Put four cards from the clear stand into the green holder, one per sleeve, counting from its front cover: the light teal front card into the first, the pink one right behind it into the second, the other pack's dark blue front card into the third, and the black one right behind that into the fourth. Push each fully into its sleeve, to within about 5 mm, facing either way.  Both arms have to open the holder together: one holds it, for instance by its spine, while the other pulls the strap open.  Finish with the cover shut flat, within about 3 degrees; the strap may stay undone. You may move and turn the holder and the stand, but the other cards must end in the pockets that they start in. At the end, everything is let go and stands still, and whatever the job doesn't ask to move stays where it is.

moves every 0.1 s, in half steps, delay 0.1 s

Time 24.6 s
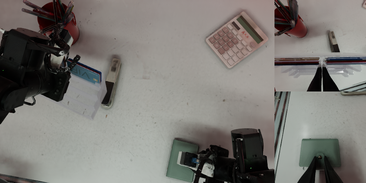C577 R532701247438577514525503597021 L451666299519591537591497460001

L439564520498466511499
L451568522498474511499
L459568522500482510499
L468564523500486512499
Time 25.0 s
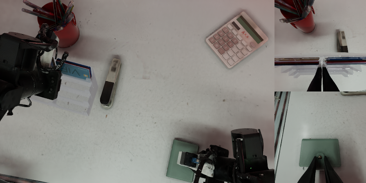C577 R532701247438577514525503597021 L445672300514591538596497473001

L475556517498490513499
L477554517496490513499
L474556515496490513499
L472562512494490513499
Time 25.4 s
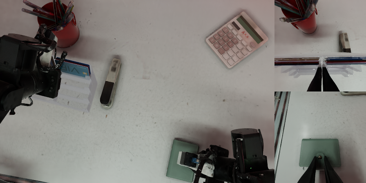C577 R532701247438577514525503597021 L444674302514590541597497475001

L471564508492490514499
L471562508492490514499
L473560509494492513499
L473556507494492513499
